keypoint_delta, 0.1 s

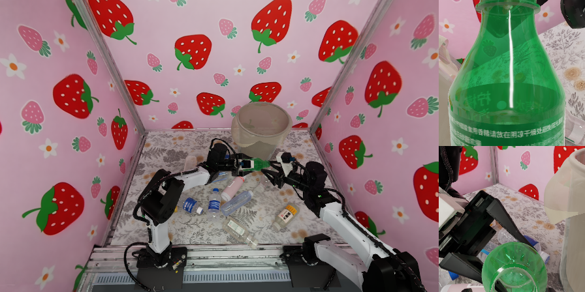R 199 641 412, -76 19 62, 64 4 77, 52. L 142 694 460, 95 25 17, 1 53 -85, 57. Camera 883, -1 77 64, 100 1 0

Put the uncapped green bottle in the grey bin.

R498491501497486500504482506 L500500500500497505500503495
